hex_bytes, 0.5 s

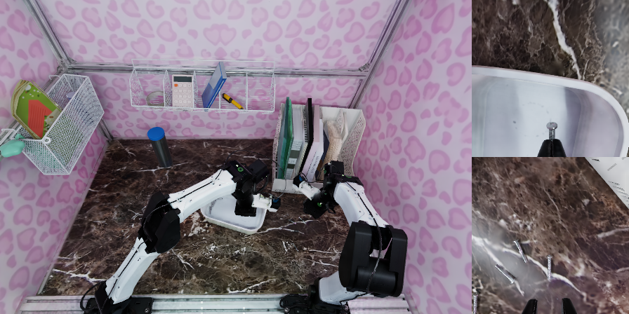R 269 784 406, -20 96 20, 77 3 64, 18. L 61 793 394, 24 97 -6, -16 -3 -99, 3. Camera 876, 1 77 64, 100 -1 0

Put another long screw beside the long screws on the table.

7F77F88018057F9803CC38008017F880E80C805FFF
